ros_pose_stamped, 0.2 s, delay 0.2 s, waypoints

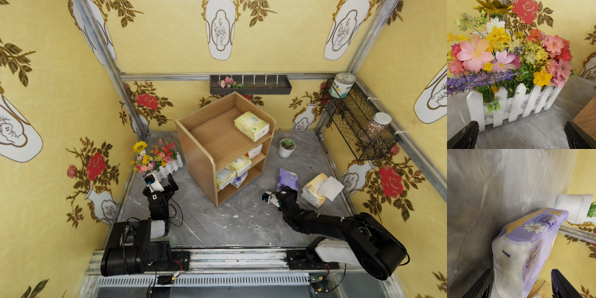R 282 -251 44, 81 -22 -54, 54 -10 84, 60. L 323 359 125, 95 26 -15, 29 -94 20, 89. Camera -128 58 902, 63 0 -77, -1 -100 -1
right_pose: {position: {x: 0.2824, y: -0.2511, z: 0.0442}, orientation: {x: 0.685, y: 0.550, z: 0.280, w: 0.387}}
right_gripper: {position: 0.0596}
left_pose: {position: {x: 0.3228, y: 0.3588, z: 0.1251}, orientation: {x: -0.739, y: -0.176, z: -0.650, w: 0.020}}
left_gripper: {position: 0.0888}

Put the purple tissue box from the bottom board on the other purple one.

right_pose: {position: {x: 0.2718, y: -0.2299, z: 0.1050}, orientation: {x: 0.662, y: 0.570, z: 0.317, w: 0.370}}
right_gripper: {position: 0.0473}
